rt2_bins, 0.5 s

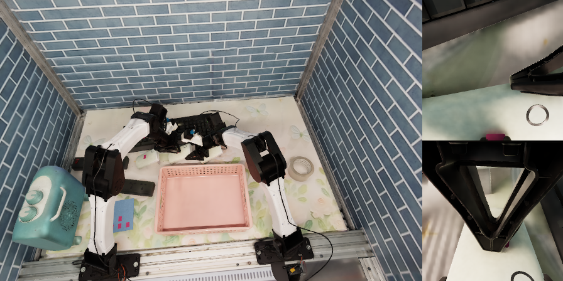R 422 21 46, -2 87 -50, 100 2 -1, 65. L 421 65 62, -1 -46 -89, -15 -88 46, 11. Camera -119 -46 904, 57 -4 -82, -9 -100 -1

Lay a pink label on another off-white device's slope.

0 128 128 128 128 129 128 93 128 130 133 127 128 127 189
